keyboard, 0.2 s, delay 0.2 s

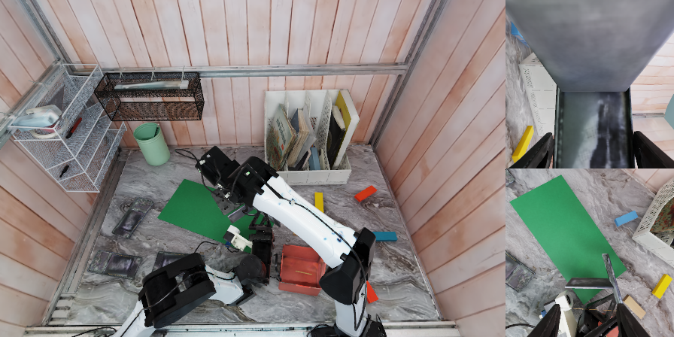R -69 618 408, -15 86 49, 83 -16 53, 51. L 17 732 407, 10 -15 98, -12 -98 -14, 75. Camera 889, -2 78 63, 100 2 0

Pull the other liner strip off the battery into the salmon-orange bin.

R> d48 f3 s30 k2 q2 l1 x10 L> a10 f2 w3 q1 j17 x17
